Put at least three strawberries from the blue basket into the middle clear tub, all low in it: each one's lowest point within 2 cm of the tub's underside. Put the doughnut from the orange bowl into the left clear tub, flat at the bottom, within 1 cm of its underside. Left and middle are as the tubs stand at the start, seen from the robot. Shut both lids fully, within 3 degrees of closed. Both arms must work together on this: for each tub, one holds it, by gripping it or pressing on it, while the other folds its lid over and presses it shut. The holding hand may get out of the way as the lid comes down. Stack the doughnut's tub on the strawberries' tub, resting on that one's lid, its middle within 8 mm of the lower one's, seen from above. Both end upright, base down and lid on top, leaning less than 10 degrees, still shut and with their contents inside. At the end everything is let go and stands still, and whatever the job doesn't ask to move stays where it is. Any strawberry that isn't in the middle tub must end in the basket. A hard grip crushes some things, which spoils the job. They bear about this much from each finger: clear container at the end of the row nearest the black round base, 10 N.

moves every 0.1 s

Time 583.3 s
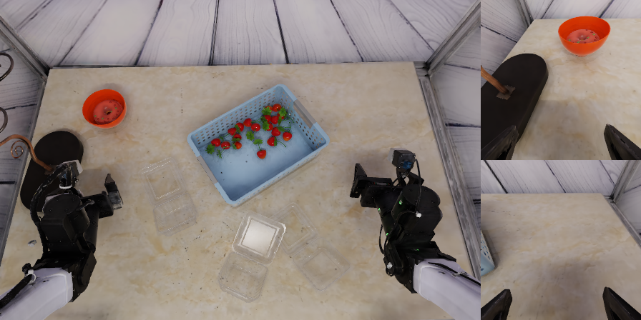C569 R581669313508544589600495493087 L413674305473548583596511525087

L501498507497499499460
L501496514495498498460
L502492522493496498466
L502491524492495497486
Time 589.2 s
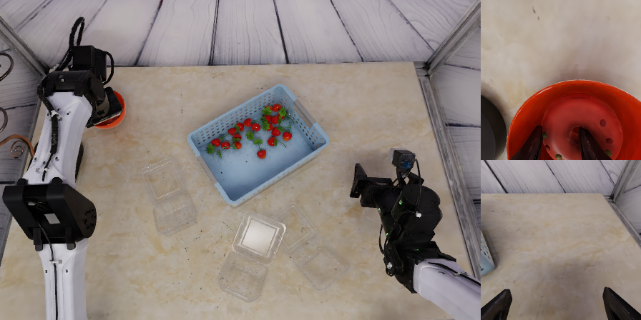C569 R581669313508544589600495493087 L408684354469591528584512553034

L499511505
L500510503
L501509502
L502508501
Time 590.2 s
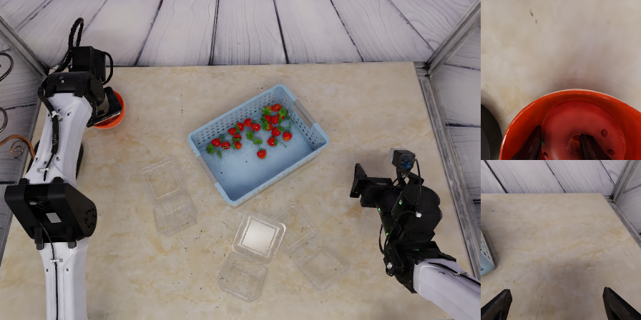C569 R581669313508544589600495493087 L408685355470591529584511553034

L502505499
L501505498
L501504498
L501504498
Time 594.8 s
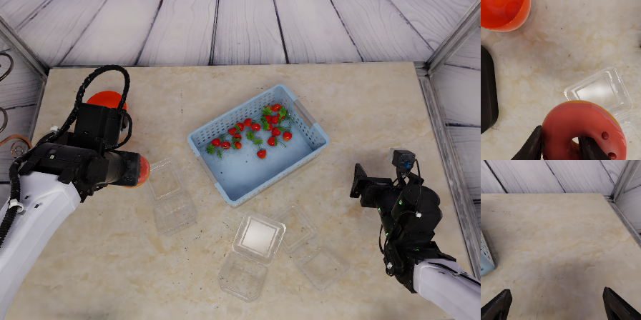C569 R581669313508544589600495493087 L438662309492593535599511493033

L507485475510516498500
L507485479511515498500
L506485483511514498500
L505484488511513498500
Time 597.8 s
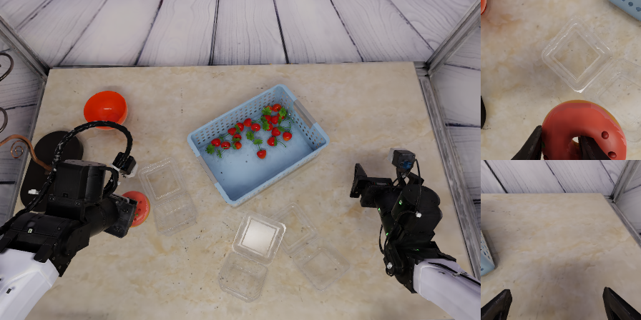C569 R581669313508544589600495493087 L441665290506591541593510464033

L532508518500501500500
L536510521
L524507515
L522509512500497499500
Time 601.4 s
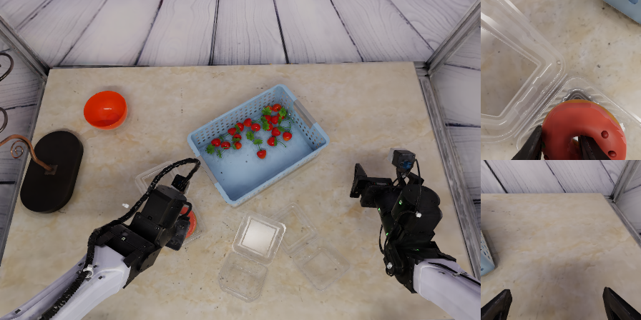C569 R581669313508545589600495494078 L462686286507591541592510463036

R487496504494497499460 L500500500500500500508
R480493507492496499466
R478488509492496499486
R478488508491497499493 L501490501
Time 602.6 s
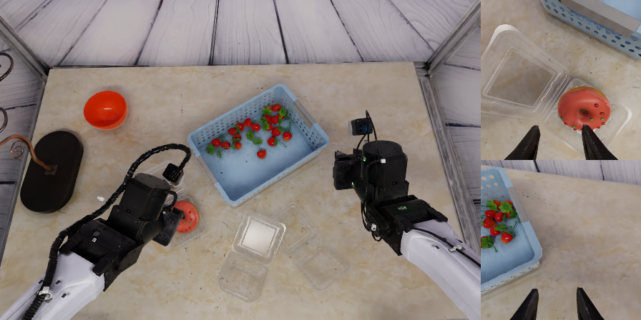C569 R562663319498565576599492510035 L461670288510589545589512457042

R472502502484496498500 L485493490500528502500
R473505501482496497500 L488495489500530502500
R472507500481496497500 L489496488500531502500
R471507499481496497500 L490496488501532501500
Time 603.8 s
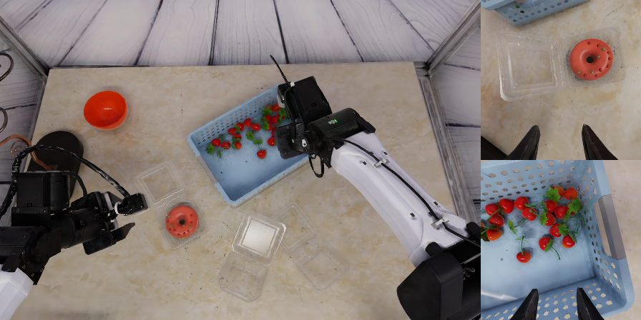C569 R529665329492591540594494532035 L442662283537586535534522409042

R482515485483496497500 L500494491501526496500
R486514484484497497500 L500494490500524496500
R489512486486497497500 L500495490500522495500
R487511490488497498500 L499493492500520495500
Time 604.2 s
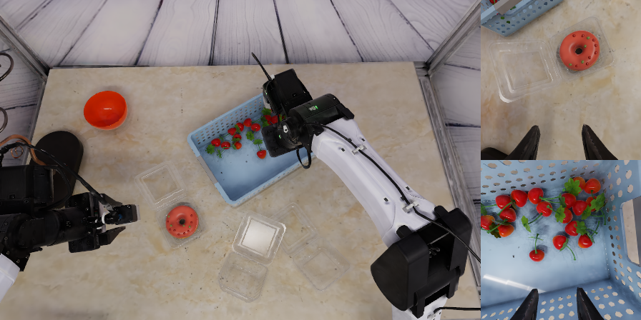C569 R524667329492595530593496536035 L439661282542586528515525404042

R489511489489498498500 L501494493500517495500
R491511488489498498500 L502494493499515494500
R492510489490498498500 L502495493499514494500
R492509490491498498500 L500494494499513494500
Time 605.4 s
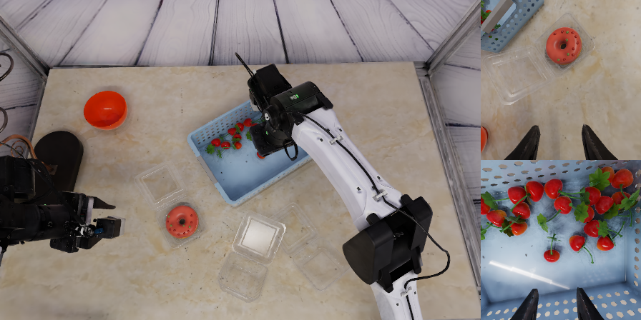C569 R519670327493598518592499540035 L436659280549585520491527404042

R499505493496499499500 L506497498498501494500
R499504495 L504498498498501496500
R499501497 L503498498
R500500499
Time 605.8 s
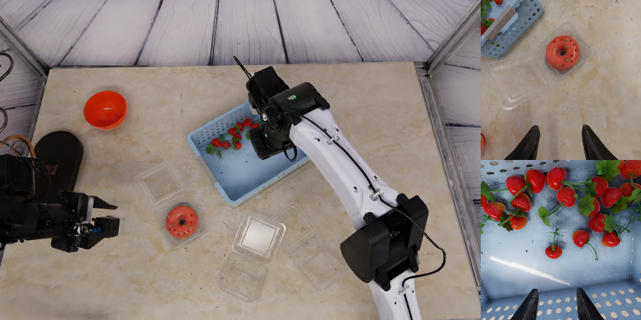C569 R518672326494599515592500540035 L437658280552583518491526404042

R500499501
hold
hold
hold
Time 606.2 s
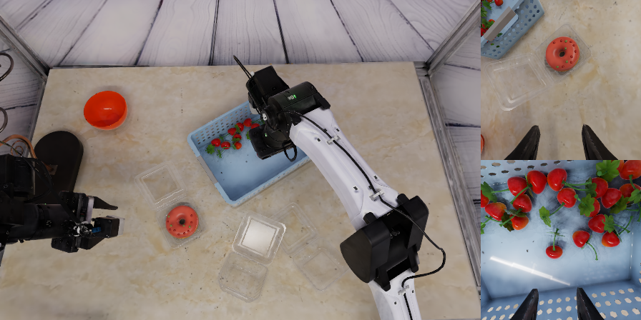C569 R518671326494599515591500541035 L438658279553583517491526404042

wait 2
R498511503
R495521506
R493531509
R492535509
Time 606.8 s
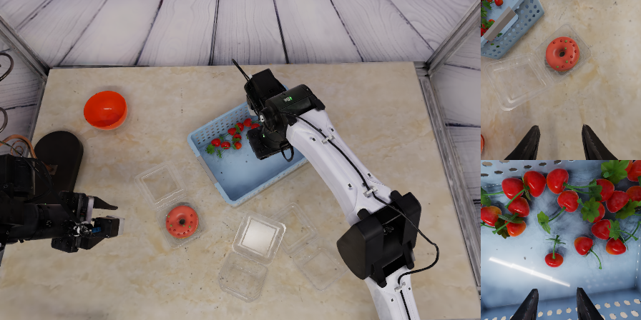C569 R517677327494599515591499541035 L438658279553583517491526404042

R492531507
R494524505
R495520504
R497514503
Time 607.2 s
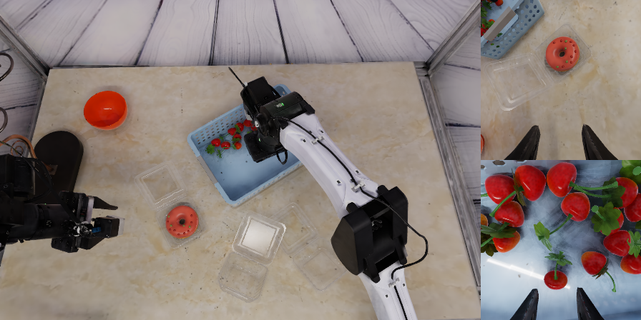C569 R516683329494599515591499541035 L438658279553583517491526404042

R498515502
R498515501
R499516500
R499512500
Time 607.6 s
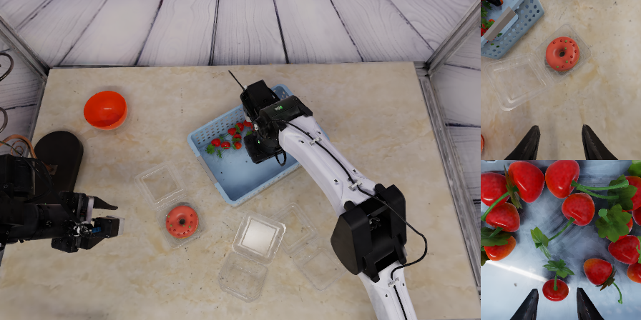C569 R516686329494599515591499541035 L438658279553583517491526404042

R499512500
R499513499
R499515499
R499514499
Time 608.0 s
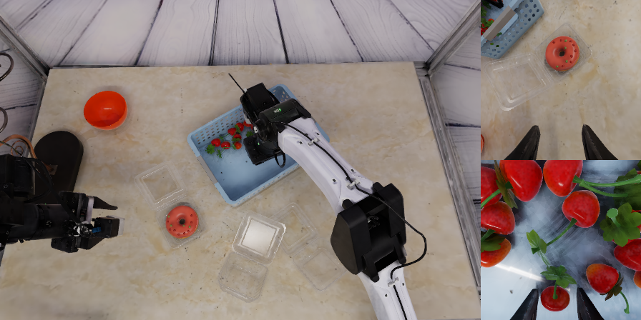C569 R516689329494599515591499541035 L437658279553583517491526404042

R499510500
R499508499
R500507498
R500507498
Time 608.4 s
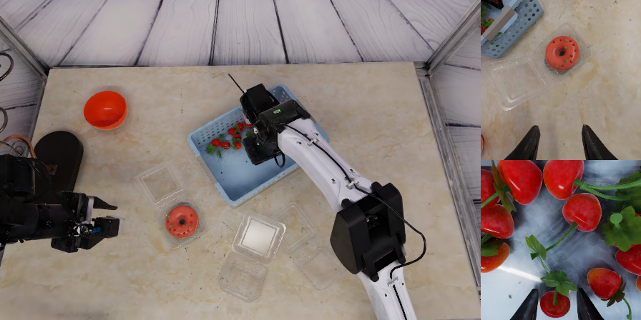C569 R515689330493598516591499541035 L437658279552583517491526404042

R500507497
R500506497
R500506498
R500506498
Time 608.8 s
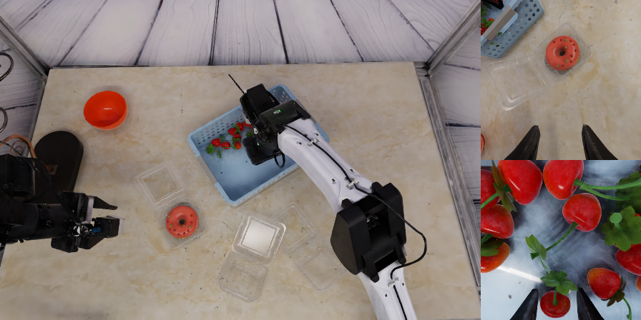C569 R515689330493598516591499541035 L437658280552583517491526404042

R500506498
R500506497
R500506497
R500506498
R500507497
R500504497
R500502497
R500503497499501499495
R500503497499501499495
R500503497499501500494
R500503497499501500494
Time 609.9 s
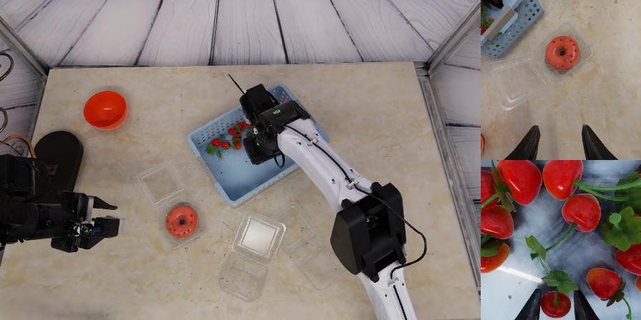C569 R515689330494598517591499541028 L437658280552583517491526404042

R500503497499501500494
R500503497499501500494
R500503497499500500494
R500503497499500500494
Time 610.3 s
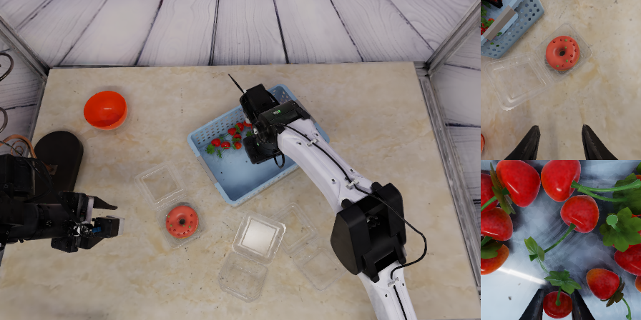C569 R515689330494598517592499540024 L437658280552583517491526404042

R500503496499500500494
R500503496499500499507
R500503496
R500492498500500500500
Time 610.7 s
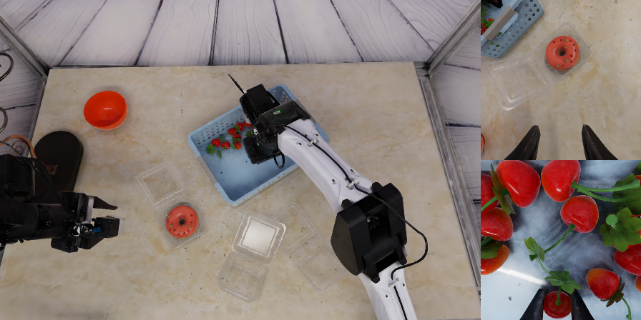C569 R515689330494598517592499540023 L437658280552583517491526404042

R499481500503500502500
R498464499504500503500
R497447498506500504500
R494431492506500503500
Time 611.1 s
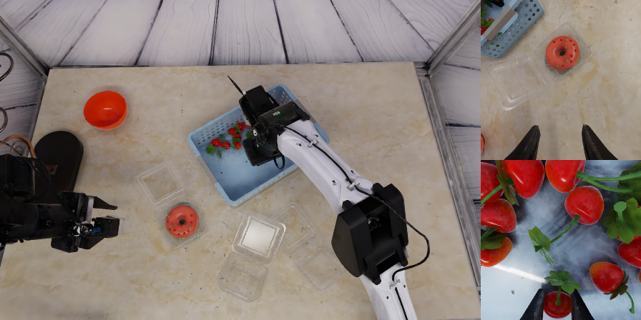C569 R515689328494599516592499540023 L437658280552583517491526404042

R493416488506500503500
R494424493507501503500
R494424484505501503500
R497427472503502501500
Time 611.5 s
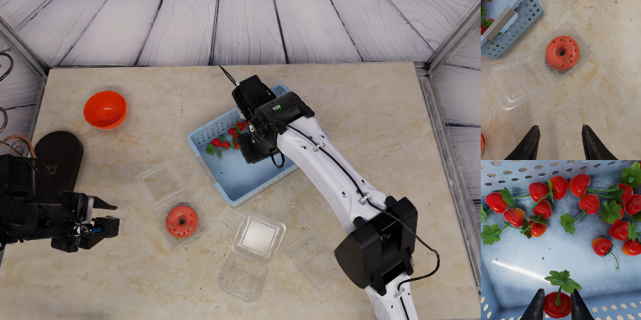C569 R511673323492598517591500541023 L437658280552583517491526404042

R495428458501502500500
R496438467503502501500
R496438463503502501500
R500449463503503501500
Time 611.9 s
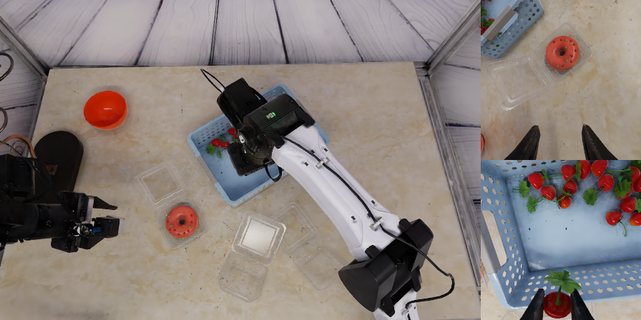C569 R507661312492598515591501542023 L437658280552583517491526404042

R502458459502504499500
R502462457502504499500
R501466473504503501500
R503471474504503501500
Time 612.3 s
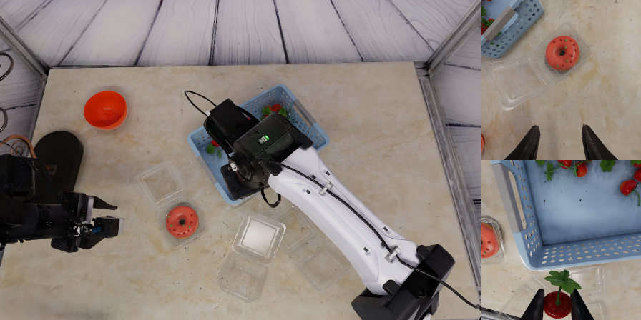C569 R505655297494599512591500542023 L437658280552583517491526404042

R504475471504504501500
R503476464504504501500
R500474475505503502500
R497476476506503504500
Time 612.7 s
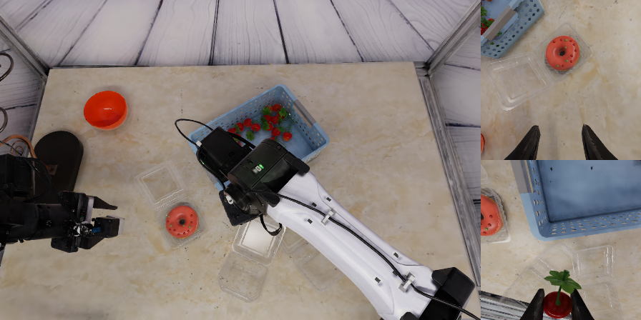C569 R505655285497600508591499541023 L437658280552583517491526404042

R500481475506503503500
R503486467505504502500
R500482479506503503500
R498484480506503505500
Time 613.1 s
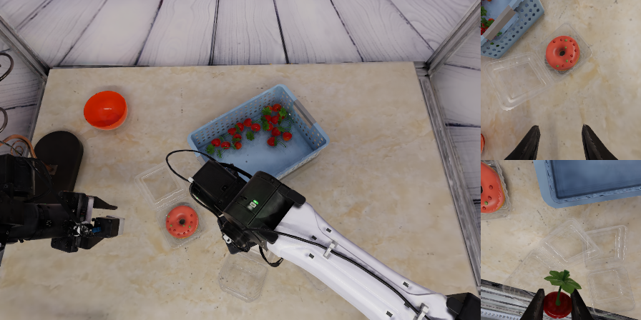C569 R505656273500600507591498541023 L437658280552583517491526404042

R499488479506504505500
R502494470505504504500
R499489479506503504500
R498490481506503505500
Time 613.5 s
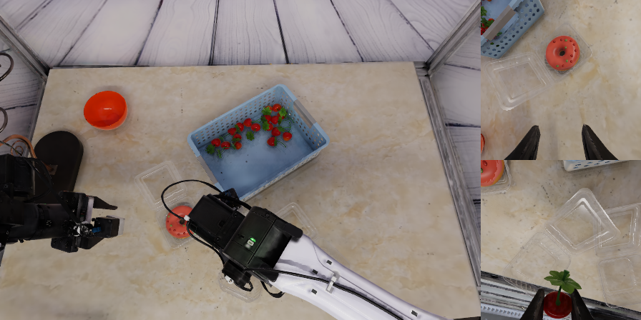C569 R506659262501600505591497540023 L437658280552583517491526404042

R499492484506504505500
R502495482505503504500
R500493483505503504500
R497489492506503506500
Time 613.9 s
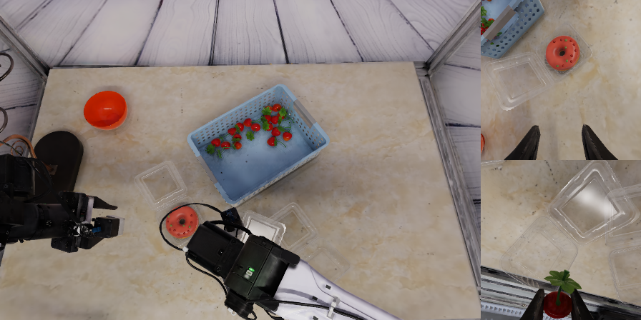C569 R507663254502600505592496539023 L437658280552583517491526404042

R498488496506503506500
R498488498506503506500
R499488497505502505500
R498488498505501505500
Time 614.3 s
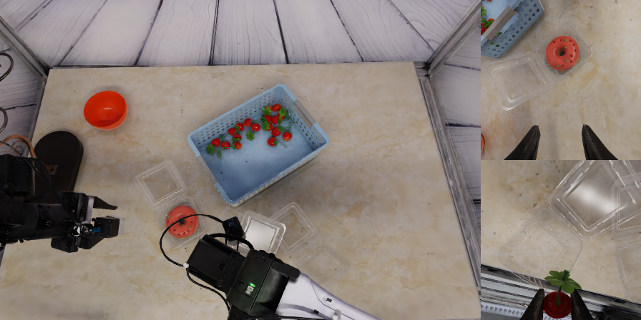C569 R507665251502600505592497538023 L437658280552583517491526404042

R498487499505501505500
R499487499505501505500
R499487499505502505500
R499486500505502505500
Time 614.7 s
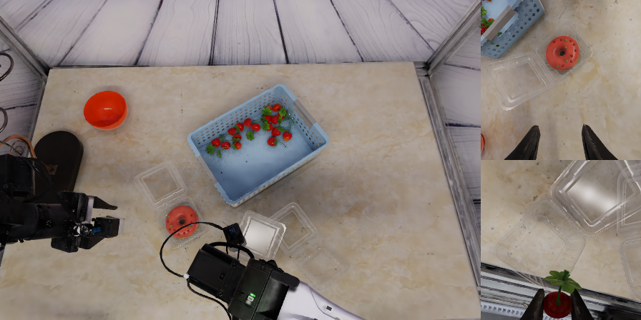C569 R508667248502600505593497538023 L437658280552583517491526404042

R498485503505501505500
R498484505505501505500
R498484506505501505500
R498483506504501504500
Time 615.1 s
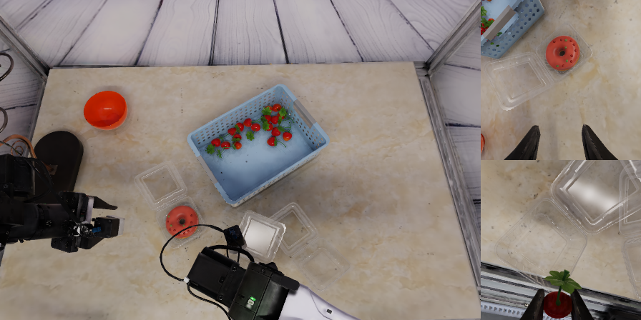C569 R508667247501600505593497537023 L437658280552583517491526404042

R498483506504501504500
R498483506504501504500
R498484506504500504500
R498487506504500503500
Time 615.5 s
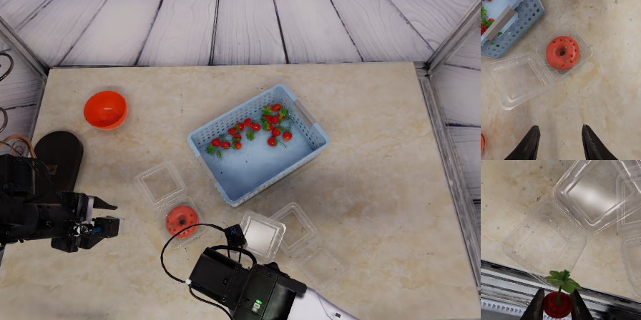C569 R507664248498600507593499537023 L437658280552583517491526404042

R499492505
R500497503
hold
hold
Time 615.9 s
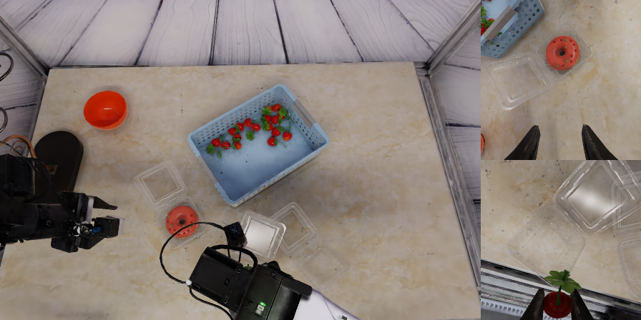C569 R507662249497600509593499537023 L437658280552583518491526404042

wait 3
R492512505
R485522510
R478534514
R473542516500498500500
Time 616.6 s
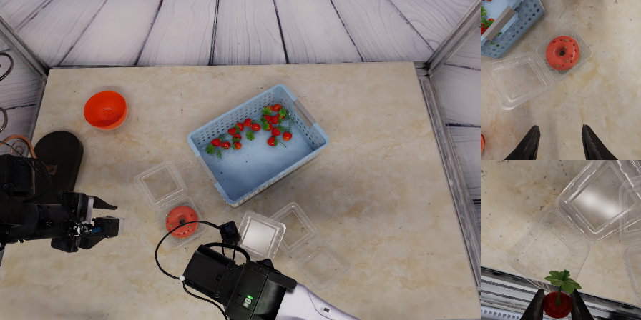C569 R505666250499600509593498537023 L437658280552583518491526404042

R479531513
R483527509
R487526504
R490531499
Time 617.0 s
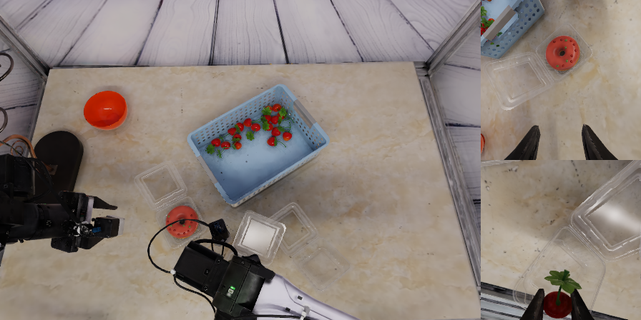C569 R500673252497600510592499538023 L437658280552583518491526404042

R495537494
R498531494
R496526491
R495523490
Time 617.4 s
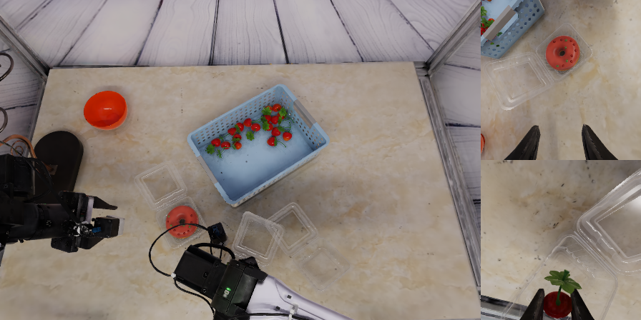C569 R498680251496599510592499538023 L437658280552583518491526404042

R497522491
R499523490
R500521490
R500521490
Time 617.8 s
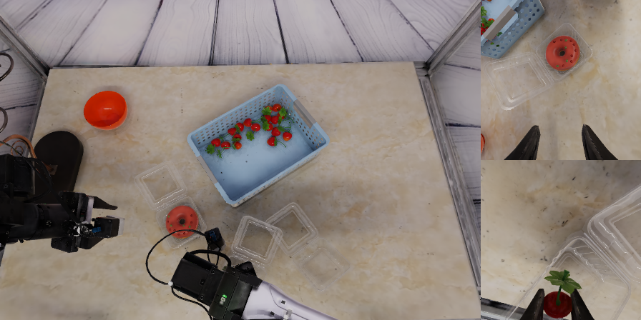C569 R496682249496599510592500539023 L437658280552583518491526404042

R501519491498501498500
R502519491498501497500
R502520491498501497500
R502520489498501497500
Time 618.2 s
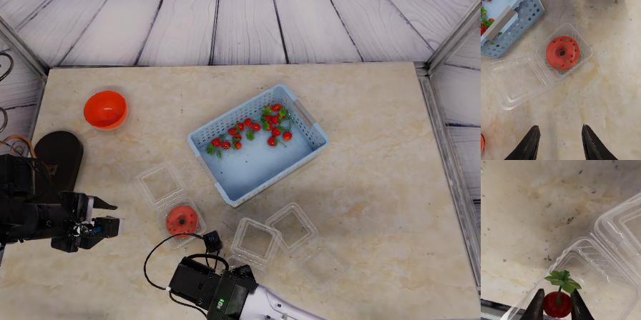C569 R495684248496599510592500538023 L437658280552583518491526404042

R502520489498500497500
R503518492499500497500
R504516494
R505515495
